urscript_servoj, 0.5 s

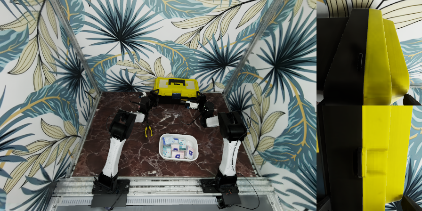R joints 3 124 61 63 -6 -90, 573 -256 138, 99 16 -3, 3 1 100, 81. L joints -22 136 84 51 8 -90, 595 43 138, 86 -50 -3, 3 -1 100, 81. Camera -109 59 880, 63 -2 -78, -1 -100 2
servoj([0.0474, 2.1718, 1.0637, 1.0957, -0.1037, -1.5714]) # right
rq_move(25) # right
servoj([-0.3786, 2.3820, 1.4682, 0.8932, 0.1479, -1.5637]) # left
rq_move(26) # left

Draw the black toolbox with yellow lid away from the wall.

servoj([0.0528, 2.1754, 1.0656, 1.0693, -0.0916, -1.5690]) # right
rq_move(28) # right
servoj([-0.3788, 2.3819, 1.4743, 0.8520, 0.1372, -1.5575]) # left
rq_move(27) # left
